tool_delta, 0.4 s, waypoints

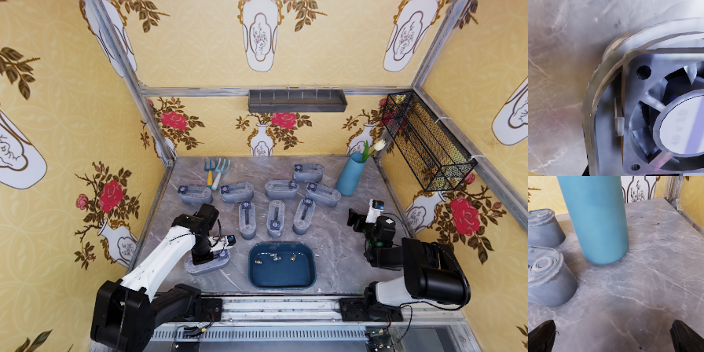R 398 806 473, 7 36 93, 99 12 -12, 92. L -228 796 296, -11 99 4, 30 7 -95, 24. Camera 886, -1 76 64, 100 1 0

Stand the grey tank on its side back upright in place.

R500500500 L524517534493515508476
